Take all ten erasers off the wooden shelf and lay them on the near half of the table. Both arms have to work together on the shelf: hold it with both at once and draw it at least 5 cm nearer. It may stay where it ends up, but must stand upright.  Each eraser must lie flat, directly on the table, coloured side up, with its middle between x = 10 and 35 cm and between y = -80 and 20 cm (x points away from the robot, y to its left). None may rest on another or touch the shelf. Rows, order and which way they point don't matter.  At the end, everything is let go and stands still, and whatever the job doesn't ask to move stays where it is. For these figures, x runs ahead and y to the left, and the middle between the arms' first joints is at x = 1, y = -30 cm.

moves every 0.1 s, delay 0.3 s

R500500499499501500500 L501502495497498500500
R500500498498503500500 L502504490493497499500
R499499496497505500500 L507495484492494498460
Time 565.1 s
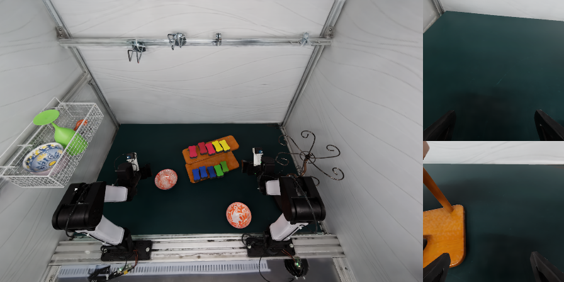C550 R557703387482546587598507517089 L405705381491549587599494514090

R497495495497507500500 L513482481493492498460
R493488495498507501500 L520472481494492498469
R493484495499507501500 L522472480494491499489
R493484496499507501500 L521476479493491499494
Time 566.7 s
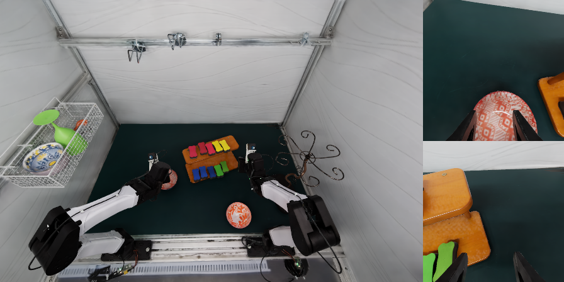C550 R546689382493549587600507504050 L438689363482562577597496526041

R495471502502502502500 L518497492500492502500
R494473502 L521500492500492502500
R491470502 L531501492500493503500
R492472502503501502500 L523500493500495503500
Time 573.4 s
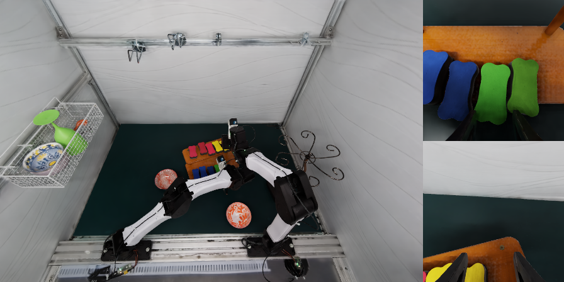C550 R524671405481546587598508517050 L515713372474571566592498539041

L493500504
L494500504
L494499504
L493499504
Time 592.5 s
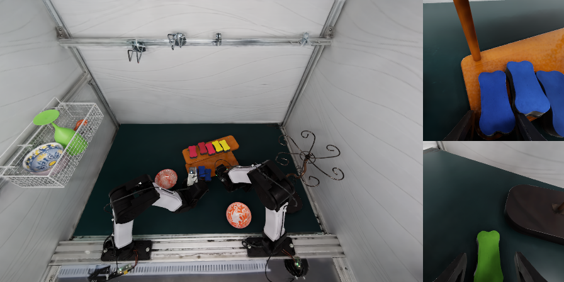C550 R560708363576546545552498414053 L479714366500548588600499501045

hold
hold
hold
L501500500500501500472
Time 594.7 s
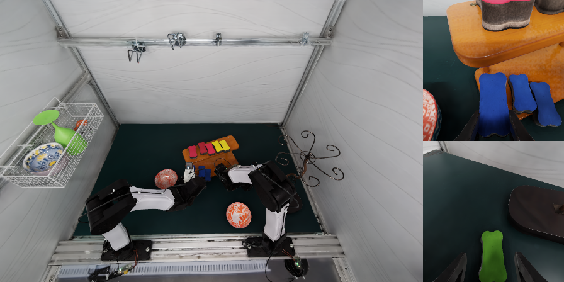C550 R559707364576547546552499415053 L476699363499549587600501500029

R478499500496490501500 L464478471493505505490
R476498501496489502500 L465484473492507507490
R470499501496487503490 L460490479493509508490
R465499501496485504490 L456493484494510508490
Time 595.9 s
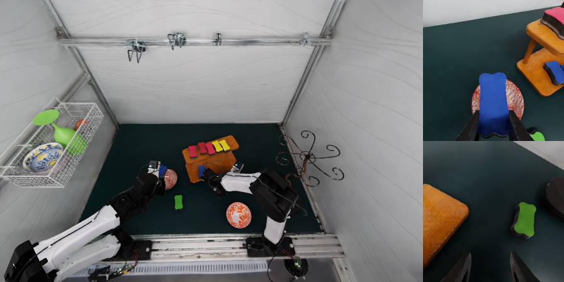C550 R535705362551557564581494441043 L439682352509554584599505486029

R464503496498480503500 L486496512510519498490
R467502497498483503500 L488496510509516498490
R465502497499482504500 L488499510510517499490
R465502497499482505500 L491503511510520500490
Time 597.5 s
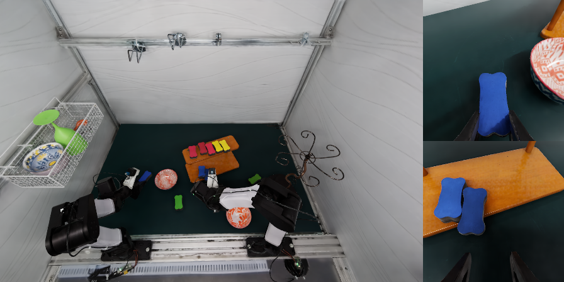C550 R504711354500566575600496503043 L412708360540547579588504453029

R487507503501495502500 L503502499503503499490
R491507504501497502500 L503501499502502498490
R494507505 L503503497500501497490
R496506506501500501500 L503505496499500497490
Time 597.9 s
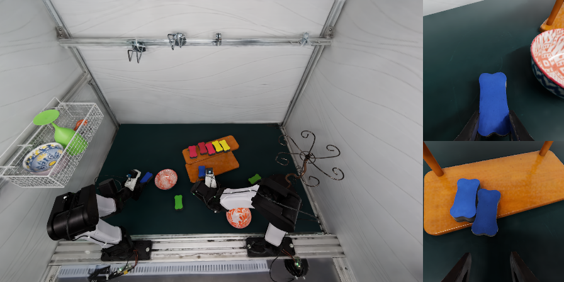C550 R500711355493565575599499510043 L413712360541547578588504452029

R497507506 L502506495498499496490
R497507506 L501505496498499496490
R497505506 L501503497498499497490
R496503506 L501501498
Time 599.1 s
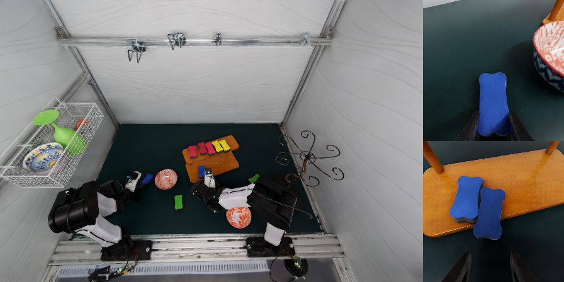C550 R499713356493565576599498511043 L413715359541548577588501453029

L501498500
L501498500
L501498501
R496500501500494500500 L501498500501501500525
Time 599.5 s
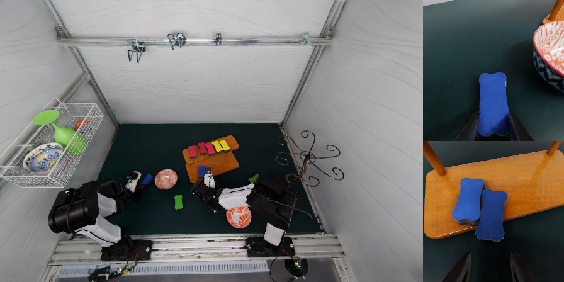C550 R499713356492564576599499511043 L413716359541548577588500453029

R492499502500487501500 L500498500501501500525
R493499505501486501500 L501499499500500499517
R496497507501489501500 L501501498
R493492512502492502500 L501498495497501499500
R492491516502495503500 L502495491496501498500
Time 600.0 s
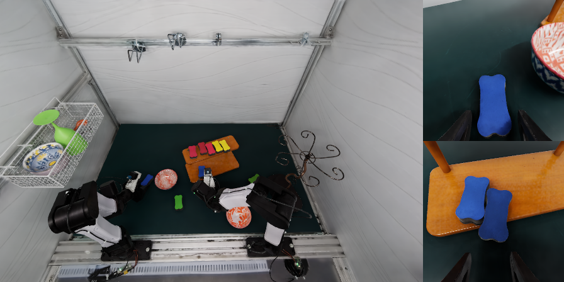C550 R499715357487566574598498518043 L413715359542548578588500453052

R493493517502497502500 L501487491496502499500
R492495517502498502500 L501486491496502499500
R490495514502498502500 L501490492496502499500
R491495511 L500494495496501499500
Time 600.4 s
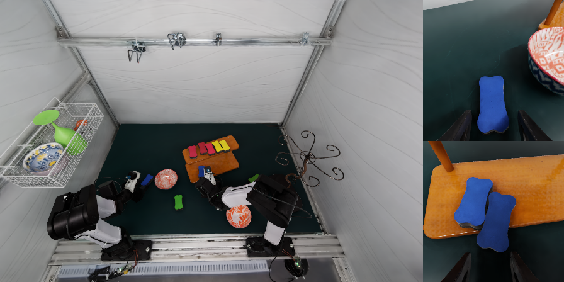C550 R499714360483566574597499523043 L413712358542547578588500453052

R493494510 L499497497496500499500
R493494509 L497495500498500500500
R494494509 L495493502
R494494508 L496494503500500501500
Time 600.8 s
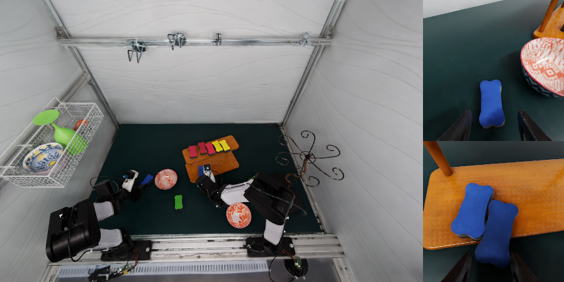C550 R498715363483565574597498524043 L413708356542547577588499452052

R497495507501502502500 L497497502
R500496507501504501500 L499499502
R503498507501505500500 L499499502
R504498506501504500500 L499499502
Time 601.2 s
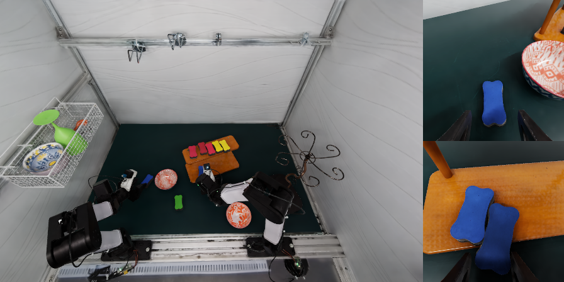C550 R497715364482565574597499525043 L412706356542547578588500453052

R504498505501504500500 L499499502
R503497505501504500500 L499499502
R503497504501503500500
R503497504501503500500
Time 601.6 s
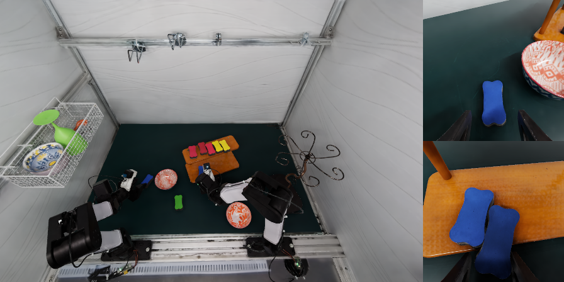C550 R497715364483565574597499524043 L412706356542547578588500453052

R502497504501503500500
R502497504501503500500
R501497503
R502499501
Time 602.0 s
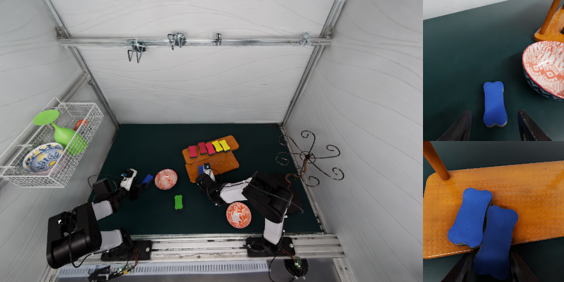C550 R498715365484565574597499523043 L412705357542547578588500453052

hold
hold
hold
hold
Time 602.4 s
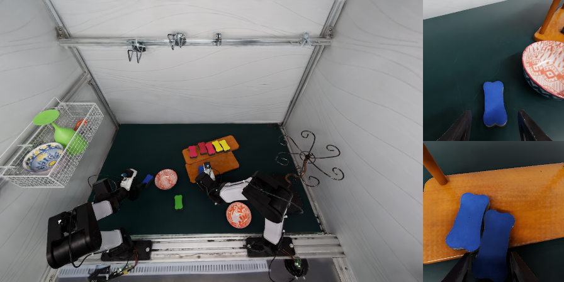C550 R498715366485565575598499520043 L412705357542547578588500453052

R500500500500500500475 L502502497498501500500
R500500500500500500475 L504503494495502499500
R500500500500500500487 L507498492495504501500
R500500500500500500489 L510492491495506502500
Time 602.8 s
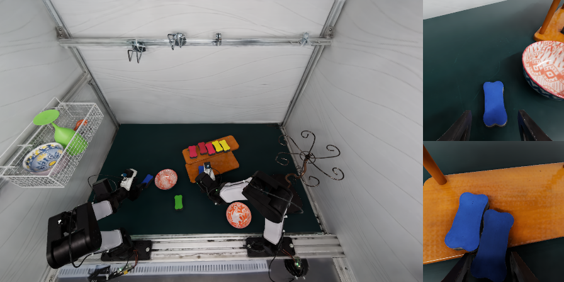C550 R498715366485565575598498520030 L412705357542547577588500452052

R503498499499499499489 L514483490495509504537
R507496498498498498489 L519480489492512504537
R514489498498497497490 L524476489490513505519
R519482497497496497490 L527476489487514506500
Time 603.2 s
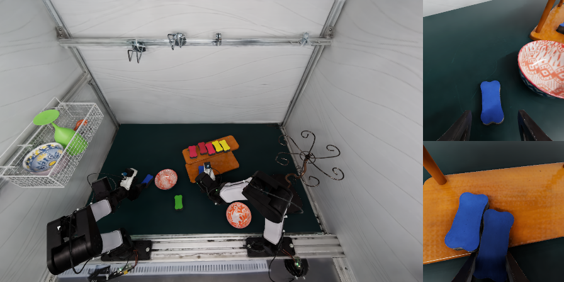C550 R498715366486565575598498520029 L414702356544550574586501448070

R517483496497496497490 L521486488488510505500
R514486493498498498490 L521489492488509506500
R513491489498501499490 L524490495488509507500
R513493488498503499490 L527485499490509507500
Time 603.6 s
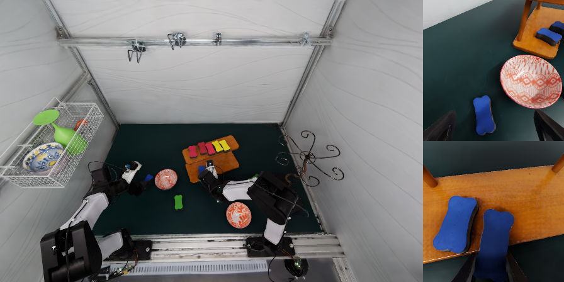C550 R503710367488565575598497519029 L421690357552556565576504435089

R514492485499508500490 L526485505492508507500
R513491483501513501490 L526489506491507506500
R513492481502515501490 L527492508491507506500
R511493476503517501490 L528491511491507506500
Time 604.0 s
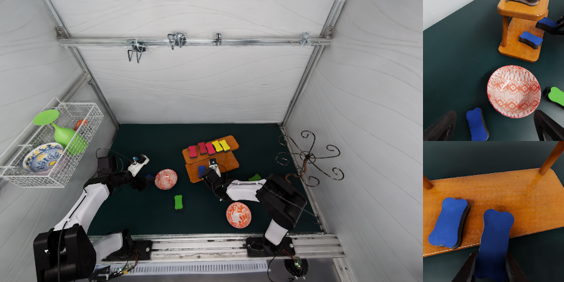C550 R507708365491567574599496516029 L430682359555562555567506426089

R512492474503520501490 L529491512492507506500
R511490474504520501490 L528492512492506505500
R509489475504520502490 L529495512493506506500
R510491475504520501490 L530497513493507506500
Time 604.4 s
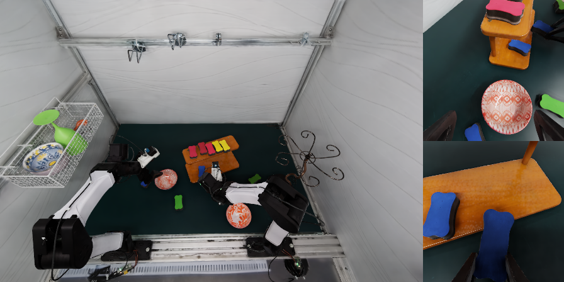C550 R509708359503567575600495501029 L441677364558568545557506418089

R511495475503518500490 L529498513493507506500
R512500475502517498490 L529501515493507506500
R513501474502517497490 L530503516494508507500
R512500476502516497490 L529505515495508507500
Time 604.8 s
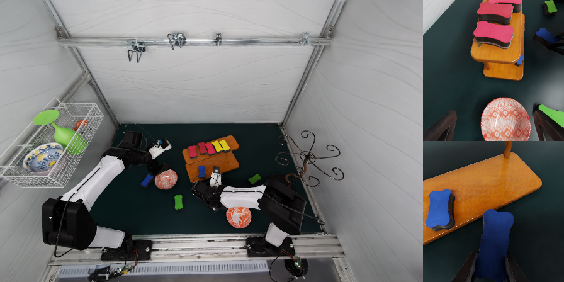C550 R509705351513564575599499484029 L453673370559572536547505412089

R511500475502515497490 L530508516495509507500
R513500475502515497490 L529510517495510507500
R513500476502514497490 L527511516495509506500
R512502477501513497490 L527513515495509506500
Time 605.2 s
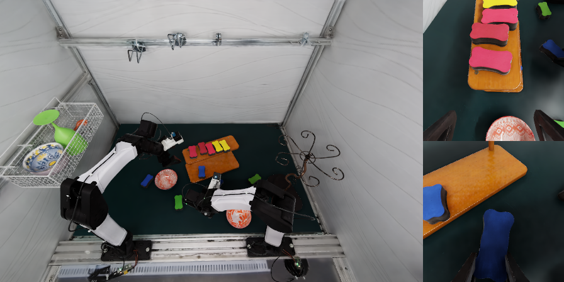C550 R508706345523564573595501470029 L464672377559575528538504408089

R512503478500512497490 L524514511495508506500
R511504481500510496490 L520513510495506506500
R510509483499508496490 L516513506495505505500
R509513485498506496490 L512513504495503505500
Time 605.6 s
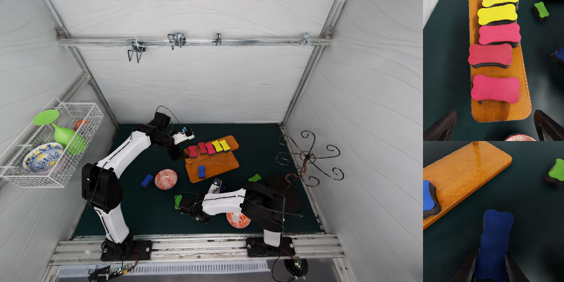C550 R508707339531563571591503458029 L474673385559578521528504404089

R508515487497504496490 L510513503496503504500
R507513489497503497490 L508512501496502504500
R506510491497501497490 L506511500497501502500
R505508492497500497490 L506509500497500501500
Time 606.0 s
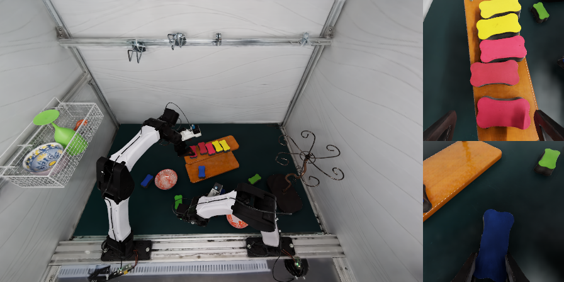C550 R509711336536563569588503452029 L480674388558579517524503403089

R504509492496499496490 L507508501
R504511492496498495490 L509507503497500499500
R504511492496498495490 L510507503497500499500
R504509493496497496490 L508507501497499499500
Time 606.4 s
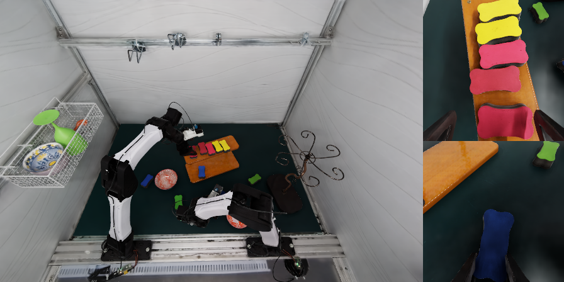C550 R509713335536563568587504450029 L481674389558580516522503403089

R505506493496498496490 L506507499496499499500
R506505493496498495490 L505507499497499499500
R508504493497498494490 L504507499497500499500
R508504493497498494490 L504506499497500499500
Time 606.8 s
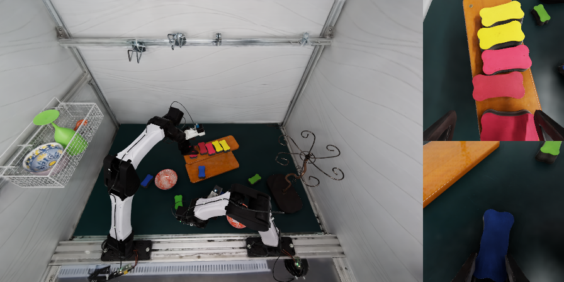C550 R508715335535564568587505451029 L483674390559579516522503403089

R508504493497498494490 L504506499497500499500
R508504494497498494490 L503506499
R508503495497499495490 L503504499
R506501497498499496490 L502501500
R504499498
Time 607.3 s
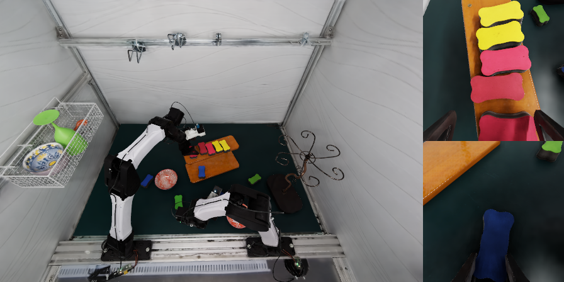C550 R508716334536564568587503452029 L484676390559579514522501403089

R503499499
hold
hold
hold
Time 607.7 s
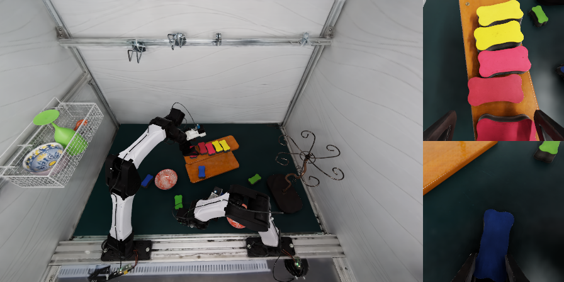C550 R510716333537564567588499452029 L484676390559579513522500403089

hold
hold
hold
hold
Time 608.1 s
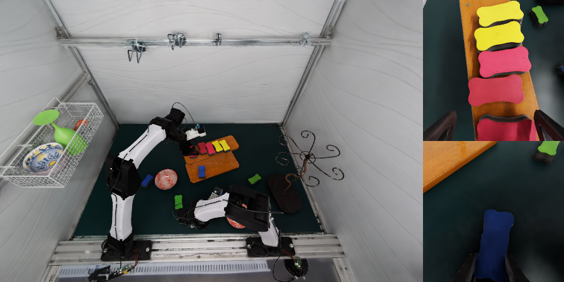C550 R510716333538564567588498452029 L484676390560579514522500403089

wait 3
R499499500500500501525 L502502500500501501500
R499498500500500501525 L505504501500502501500
R500498500500500500517 L511506502
R500497500 L514508502499500501500
R502491498500501499500 L514509502
R504485496500501497500 L513508503
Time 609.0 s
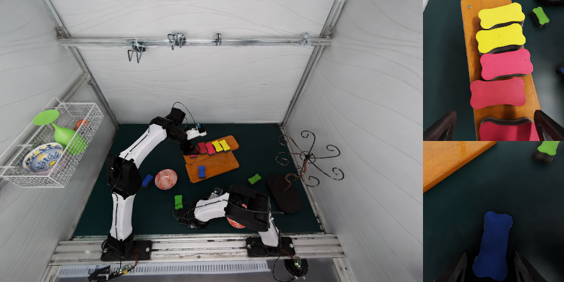C550 R510716333538564567588498452053 L486676391560579514522501402089

R503485496 L507505504
R499482497 L504503505501497501500
R497482498 L502503504501497501500
R495482498501502503500 L502503504501497501500
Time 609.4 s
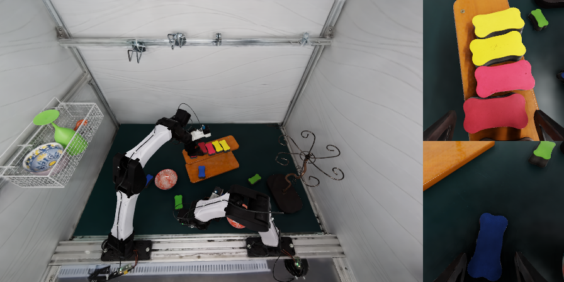C550 R512714332540563566588494453053 L491679391560579512520499402089

R495483498501502503500 L501504503
R496487498500502503500 L500505503
R495489498500501503500 L499506502
R492490499501501504500 L499507500500500503500
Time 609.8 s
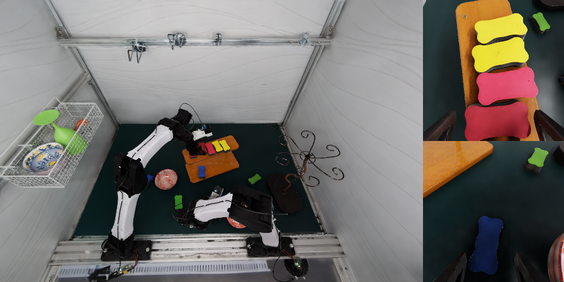C550 R511710332540563566588494452053 L493678392561578513521500402089

R489489500501500505500 L499506499
R489490500501500505500 L499506499
R492492500501500504500 L498505499
R494494500501500503500 L498505500
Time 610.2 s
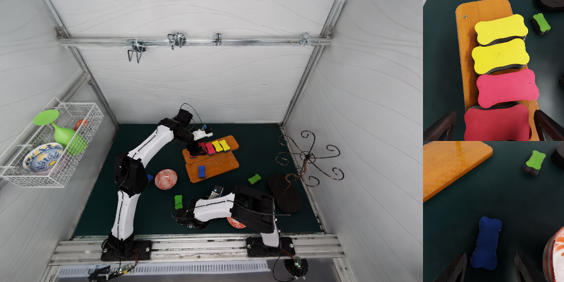C550 R511709331540563566588495452053 L493679392561578513521499402089

R495495500501501503500 L497505500
R495495500501501503500 L497505500
R495495500501501503500 L497505500
R496496500 L498504499
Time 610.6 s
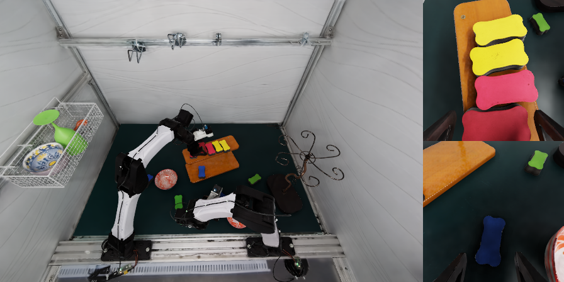C550 R510708331539564567588496453053 L493679392561578513521499402089

R497497500 L498504499
R499498500 L499503498
L499502499
hold
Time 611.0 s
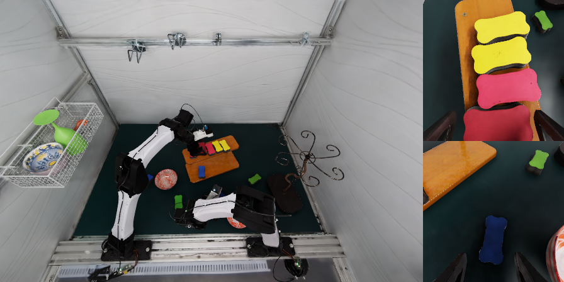C550 R509707331538564567588498452053 L493680392560579514522500402089

hold
hold
R499500502499498500500 L500500499500501500464
R498499505499496500500 L500500499500501500464
R497497509499493500500 L500500499500501500480
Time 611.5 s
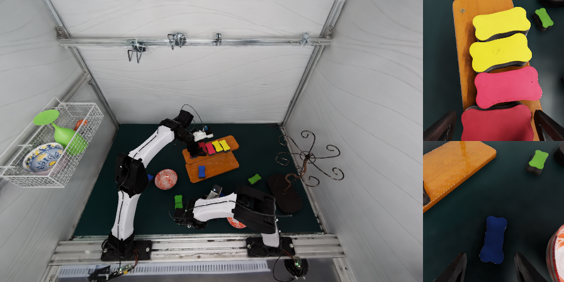C550 R509707331538564567588499452053 L493681392559580513522500402089

R497497513499491500500 L500499499500500499488
R502496518499489499500 L497496496498500500488
R505494522500488499500 L495492493496500501488
R506491525500487499491 L492481492497501501490
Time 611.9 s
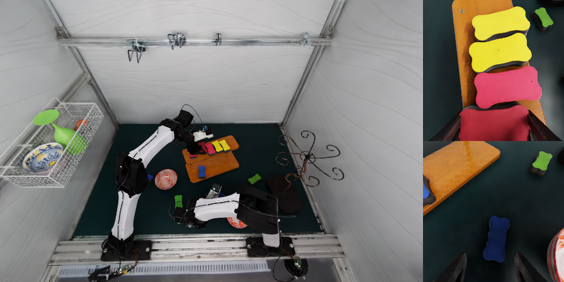C550 R507705332533565568590499456053 L493681392559580513521501402065

R504489527501485499491 L491471492
R503489528500484498495 L489469488500500499490
R503491528499483498500 L487471482501499499490
R501493526498483499500 L481474470502498498490
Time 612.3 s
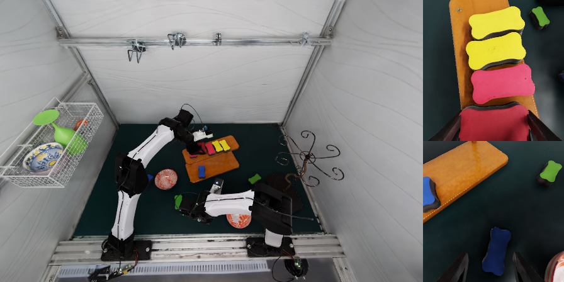C550 R511701338526568569594499465045 L492677390558580512520500402065

R499495523497483500500 L477464465507497497490
R495498517498485500500 L482460473510497495490
R494498517498485500500 L484463478511496495490
R495497518499486501500 L484475477509495495490
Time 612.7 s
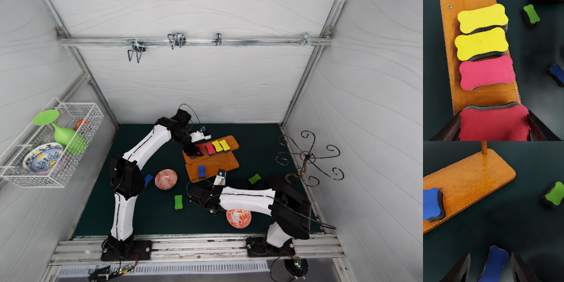C550 R515697345518569570597497478044 L487676381556582508520496402065

R498495520499486501500 L481487471506495497490
R498493521500486502500 L481490469505495498490
R497492521500485502500 L482490471506495497490
R497492522500485502500 L481493470506495497490
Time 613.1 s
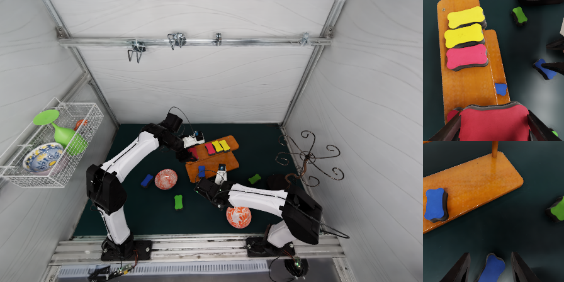C550 R516695349510571569599496489044 L481671370558580513522501402065

R497491523501484501500 L481499470505495497490
R497490524501484502500 L482503472505495497490
R497489524502483502500 L483506473505495497490
R494492519502486502500 L490501485505496497490
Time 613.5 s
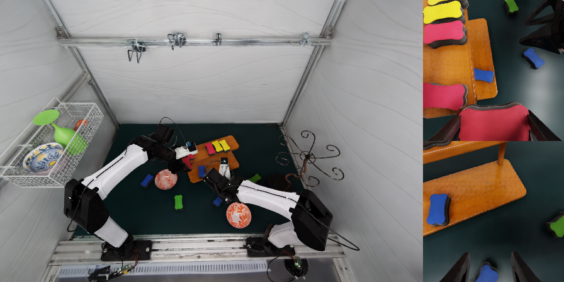C550 R518692354503573568600496500044 L474673358557580516525502403065

R493490520503486503500 L491503486505496497490
R494488522503486503500 L490507486505497497490
R497483527503485504500 L485515477504497498490
R493482524505488504500 L490506485504497498490
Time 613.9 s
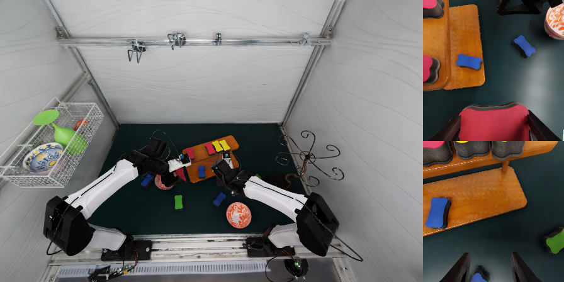C550 R520690358496575566599495512044 L469677349557580518527502404065

R490479524505487505500 L490507489505497497490
R492479526505486504500 L490511490505498496490
R496478529505485504500 L485521482503498497490
R496483524505489503500 L490511489504498497490
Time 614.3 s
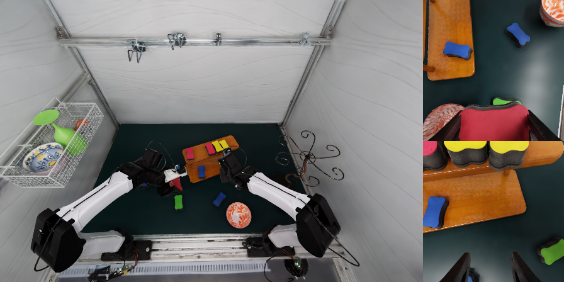C550 R523689362490577563598495521044 L465684341557580518528502404065

R494488521503488502500 L491510492505499496490
R495490521502488502500 L491513493506500495490
R498489524501487502500 L487522487505501496490
R500490526501488501500 L487525486505502496490
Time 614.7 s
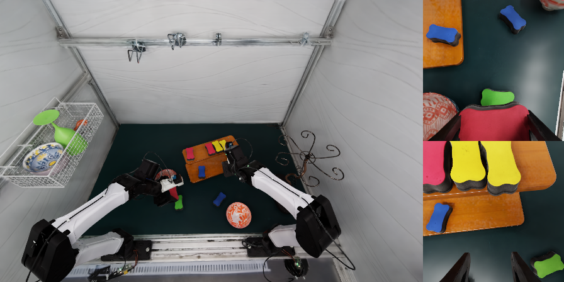C550 R524684367484577562596497529044 L460693334556581518529501404065

R498492523501488501500 L490523490506503495490
R496495520501488501500 L493518494506503495490
R495496519501490501500 L497514499506503495490
R495497519501491502500 L501510502507503495490
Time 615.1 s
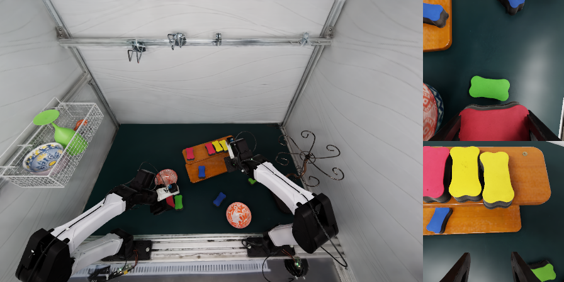C550 R526681373479578559593498536044 L454704328556581518530501404065

R494497519502493502500 L502507504506502495490
R495497518502494502500 L503506504505502496490
R495497518503496502500 L502504504503500497490
R496496519504498502500 L502503503502500497490
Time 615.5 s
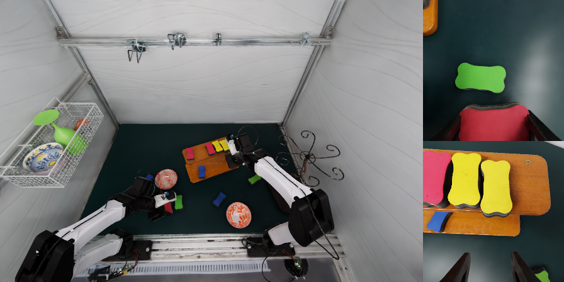C550 R527680375475579556591499542044 L452711325557580518528502404065

R497497519504499502500 L501502501500499498490
R497497519505500502500 L500503500
R498496520505501502500 L500503499499498498490
R498496519505501502500 L500503499498498498490
